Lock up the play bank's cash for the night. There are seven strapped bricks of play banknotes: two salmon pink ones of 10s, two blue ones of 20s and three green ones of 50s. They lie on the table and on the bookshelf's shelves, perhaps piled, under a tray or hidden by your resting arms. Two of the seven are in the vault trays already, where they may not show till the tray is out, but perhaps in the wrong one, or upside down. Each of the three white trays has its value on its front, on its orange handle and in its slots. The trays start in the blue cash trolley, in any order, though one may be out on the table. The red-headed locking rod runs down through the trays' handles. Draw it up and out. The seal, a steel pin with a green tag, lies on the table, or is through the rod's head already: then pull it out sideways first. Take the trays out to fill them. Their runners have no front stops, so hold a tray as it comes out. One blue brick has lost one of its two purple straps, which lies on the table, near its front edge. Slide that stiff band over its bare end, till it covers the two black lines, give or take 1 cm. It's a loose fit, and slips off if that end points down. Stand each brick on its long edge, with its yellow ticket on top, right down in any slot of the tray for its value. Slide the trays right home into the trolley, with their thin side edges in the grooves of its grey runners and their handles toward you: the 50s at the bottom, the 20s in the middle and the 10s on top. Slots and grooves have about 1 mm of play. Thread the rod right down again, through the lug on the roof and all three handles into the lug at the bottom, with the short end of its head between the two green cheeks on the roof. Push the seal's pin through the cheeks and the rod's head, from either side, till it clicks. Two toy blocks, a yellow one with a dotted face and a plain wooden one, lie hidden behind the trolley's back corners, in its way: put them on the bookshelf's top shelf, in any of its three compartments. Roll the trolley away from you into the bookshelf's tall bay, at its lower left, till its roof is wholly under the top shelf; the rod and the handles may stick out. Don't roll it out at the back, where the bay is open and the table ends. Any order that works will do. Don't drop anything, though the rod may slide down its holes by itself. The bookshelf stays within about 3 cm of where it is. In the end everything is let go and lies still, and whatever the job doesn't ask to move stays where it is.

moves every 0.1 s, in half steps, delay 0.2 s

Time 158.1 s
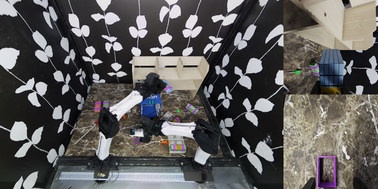C550 R496710326450587500498499600056 L545648396569542559545411511026

R491534492
R494532492497498494500
R494530489497498494500
R495532488497496494500
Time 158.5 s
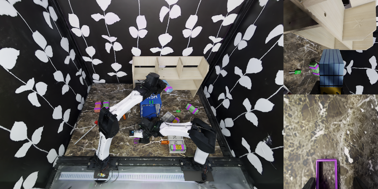C550 R495714326451587500498499600056 L545648396569542559545411511026

R495530488495496493500
R497526489497498494500
R497522489497498494500
R495518490
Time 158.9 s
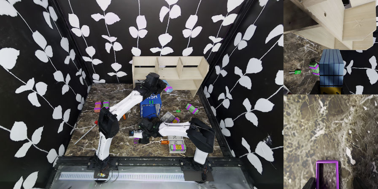C550 R495715325452587499498500600056 L545648396569542559545411511026

R497518492
R497518492
R497514494
R496506496
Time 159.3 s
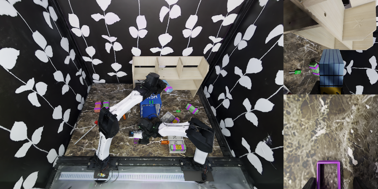C550 R495717325453588498498501600056 L545648396569542559545411511026

R496498502
R496498502
R496498502
hold
hold
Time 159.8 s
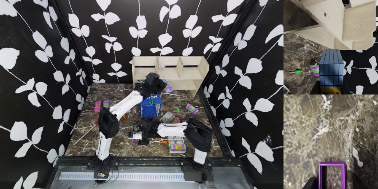C550 R495718324454589498497501600056 L545648396569542559545411511026

R500498500500500500460
R500500500500500500460
R500500500500500500479
R500500500500500500485
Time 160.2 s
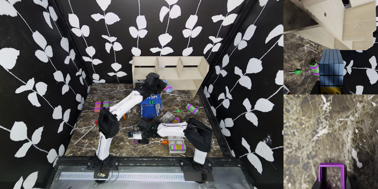C550 R495718324454589498497501600033 L545648396569542559545411511026

R500500500500500500485
R500500500500500500485
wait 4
R507474495499498499490 L470504494502508507490
R512450492497496497490 L441506487502514515490
R512448492 L444504484502516515490
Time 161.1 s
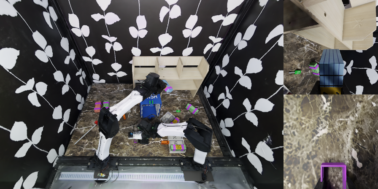C550 R495718324454589498497501600030 L545648396569542559545411511026

R510440495497494506490 L426480484505514512490
R506440497499490510490 L418462480508514510490
R504440496498488514490 L407462472506516511490
R501446499498490514490 L425466475506514508490
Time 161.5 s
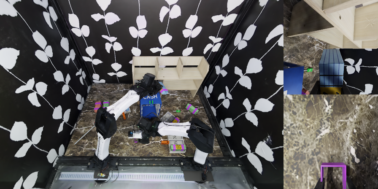C550 R496714323456590496497503600030 L537653396567549555553416511026

R501444501499490516490 L428476473506514508490
R501444501499490516490 L426486466503516508490
R504440501499490516490 L417492460501516511490
R501446501499492516490 L429484468503512508490
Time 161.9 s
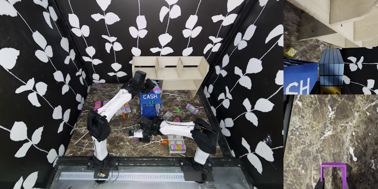C550 R496710323453588494494503600030 L526649395567550555556418507026

R503444500499490516490 L432480462505514507490
R503444500499490516490 L431484454505516507490
R504440501499490516490 L421490447502516507490
R504444501499492516490 L434488457502514504490
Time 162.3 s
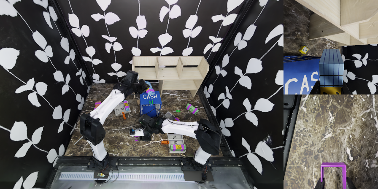C550 R497705324450586492491504600030 L513649391566554552561421505026

R504444498499490516490 L438488449503514503490
R507444498499490516490 L439492442503516503490
R506440500499490516490 L429498436502518504490
R504446498499492516490 L443492446503516503490
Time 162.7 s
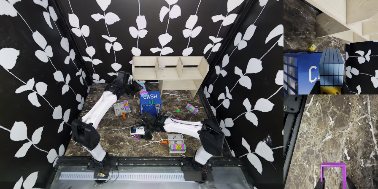C550 R497700324447584491488504599030 L502648387566556550563423503026

R504444498501490517490 L449492440504516501490
R506444497499490516490 L451498432501518501490
R508440500499490516490 L441504422501518501490
R506444500499492516490 L453498436503514500490
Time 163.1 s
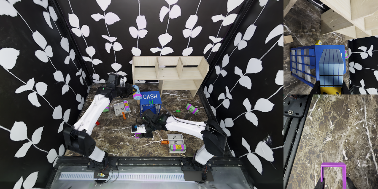C550 R498696325444582489486504599030 L491648380566557549565424499026

R506444497501490517490 L458500430504516498490
R507444495499490516490 L462504423503518497490
R508440497501490517490 L452508413503518497490
R507444498499490516490 L465504428501516496490
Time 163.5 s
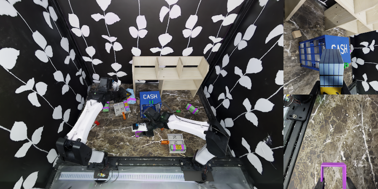C550 R499691326441580488484503599030 L482648372567557548566425496026

R508444494499490516490 L473504422504516496490
R508442494498488517490 L476508416505518494490
R510440492498488517490 L468514404505518491490
R510444492499490516490 L481506423505516491490
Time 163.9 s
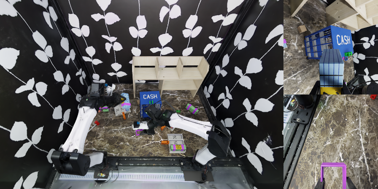C550 R499686327439578486481503598030 L474649363568556547566425492026

R511436491500488518490 L486512423512516495490
R515426489497484521490 L489520420518516498490
R515422492497484521490 L483526417520514499490
R515408498498484526490 L499530424524520500490
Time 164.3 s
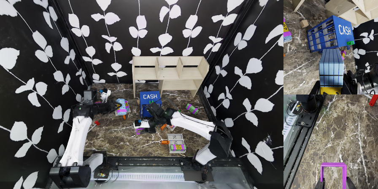C550 R500681327436575483478503598030 L469652352570553548566426487026

R514398499499482528490 L518536433526526504490
R516404501498484526490 L524540444523526505490
R510412509503488524490 L531536460529528510490
R505428515504494520490 L535532473536532514490
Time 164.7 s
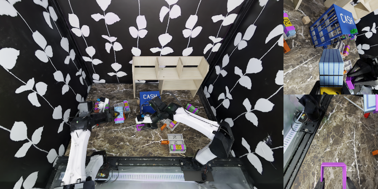C550 R501671330430569480474501596030 L467658341570551550568430476026

R505450510501494514490 L546536479541536518490
R504470501499496510490 L543538485542534519490
R504486493497494506490 L543536491544534520490
R505496491496494504490 L545530495545532522490
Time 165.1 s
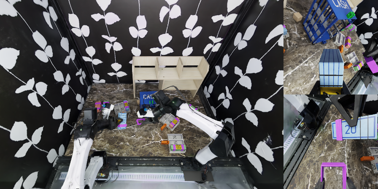C550 R501660333425563481473495596030 L472665335574549546567440456026

R505496491496496504490 L548528495545532519490
R504494493496496504490 L548526492548532516490
R504496493 L546522491550530513490
R504498496 L549520488552530512490
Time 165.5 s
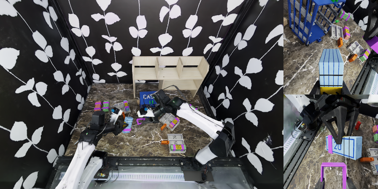C550 R502660333424563480472496596030 L481672332578549540561457434026

R504500496 L547522478541530508490
R503500497 L541524472533526505490
R503502497 L531522472523522502490
R503502497 L519512482517514499490
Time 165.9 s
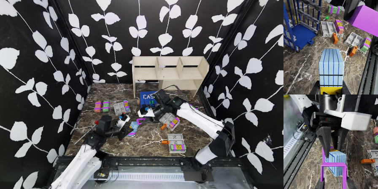C550 R502659333424561479471496595030 L488677327581547535551473418026

L510502495513506498490
L504494504510502498490
R489502503506504505490 L502494504508502500490
R479506505509506508490 L501496501507502498490
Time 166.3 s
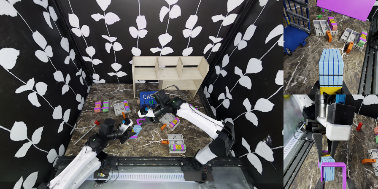C550 R502660332424561478470497595030 L492681323583546531544480412026

R478504507510508509490
R481498507509506508490
R485496502509506505490
R489500501507504504490
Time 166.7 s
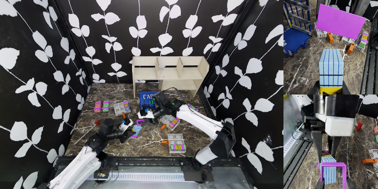C550 R501663332423560480472496596030 L492680324583545532543482412026

R491504495506504500490
R493506496
R493506496
R494504497506504500490
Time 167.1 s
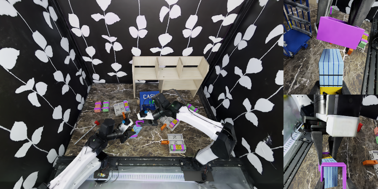C550 R500664331422559480472495596030 L492680324584544532543483411026

R493498502
R493494505504504501490
R495492506504504501490
R495494506504504501490
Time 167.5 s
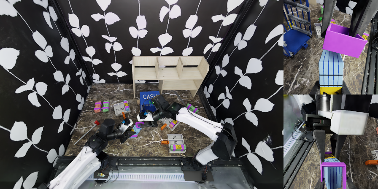C550 R500666330423560480472496596031 L492680324584544532543483411026

R495494506504504501490
R496494504
R497494503
R499496501
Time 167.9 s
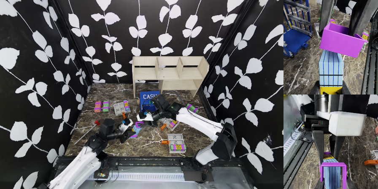C550 R500665330422560481472495596031 L492680324584544532543483411026

hold
hold
hold
hold
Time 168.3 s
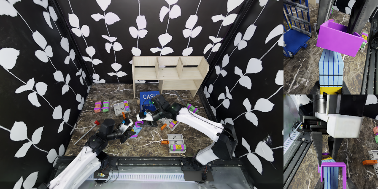C550 R499665331422560482474494596031 L492680324584544532543483411026

R499508499499498499490
R498514496497498497490
R498516496
R497522494497496494490
R494524495495496493490
R494524497495498493490
R493530496495496493490
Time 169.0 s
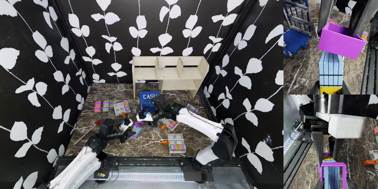C550 R499665330422560482473494596031 L492680324584544532543483411026

R491534498494496492490
R493534499494496492490
R494530500494498495490
R496522502496498496490
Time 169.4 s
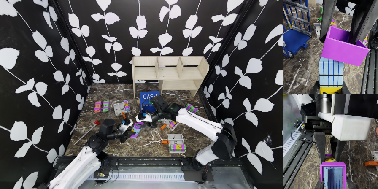C550 R499666329423560481472495596031 L492680324584544532543483411026

R496520502496498496490
R497520500496498496490
R497520500496498496490
R497518500
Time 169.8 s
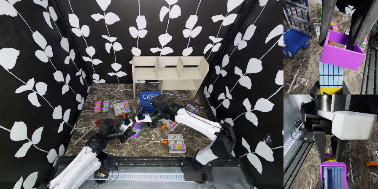C550 R498667329423561480471496596031 L492680324584544532543483411026

R500512500
R500506500
R501500499
hold
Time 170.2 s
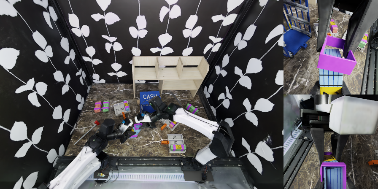C550 R498669329425562479471498596031 L492680324584544532543483411026

R501504501499500499490
R503506506
R505510510497502497490
R503512511496504496490
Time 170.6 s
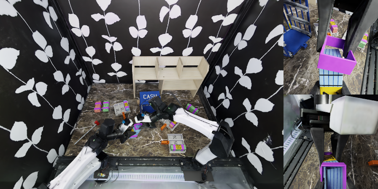C550 R498670329425562479471497596031 L492680324584544532543483411026

R505512512496504496490
R507514517496506496490 L501494501
R507510517497506497490 L500494503
R505504512 L500494503
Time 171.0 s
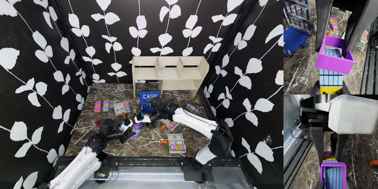C550 R497670329425562478470498596031 L492681323584545531543482411026

R505504512 L501494501
R505504512 L503494500
R505504512 L501494501
R503504511 L500496503
R505506510 L501496501
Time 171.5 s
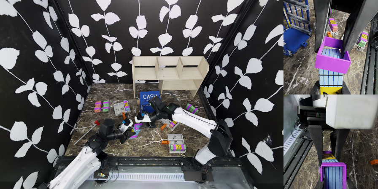C550 R498671330425562477471500596031 L492681323584545532543482411026

R505506510501504496490
R503506508501504496490
R503506508
R503506508
R502504507
R502504507
R503504506
R503504506
R503504506
R503504506
R503502506
R503502506
R502502504
R502502504
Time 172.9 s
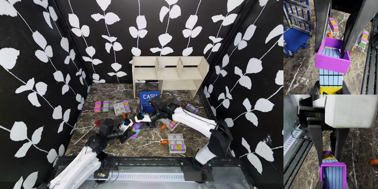C550 R498671330425562477471501596031 L492681324583545532543483412026

R502502504
R502502504
R502502504
R502504504
R502504504
R511494502499500499490
R518482500496498496490
R520464505501496501490
R520452507506496505490 L497504497
